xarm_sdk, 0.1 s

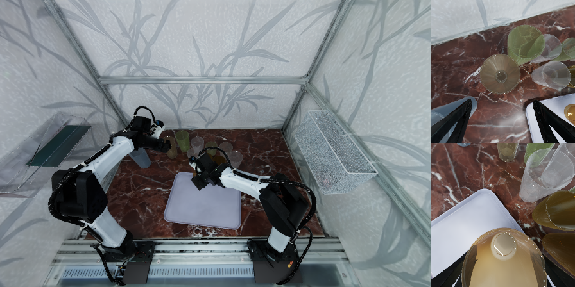R 310 16 95, 38 41 -83, 73 -68 0, 82. L 459 231 174, 52 -17 -83, -30 -95 1, 95. Camera -48 -59 799, 64 0 -77, 0 -100 0
right.set_servo_cartesian([310.2, 16.1, 94.8, 179.9, -33.7, 47.3])
right.set_gripper_position(734)
left.set_servo_cartesian([458.9, 231.5, 173.9, 179.3, -33.4, -17.2])
left.set_gripper_position(847)

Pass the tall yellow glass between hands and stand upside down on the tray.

right.set_servo_cartesian([312.5, 25.1, 104.0, 180.2, -35.3, 47.6])
right.set_gripper_position(614)
left.set_servo_cartesian([472.9, 231.4, 172.5, 179.3, -35.1, -16.8])
left.set_gripper_position(848)
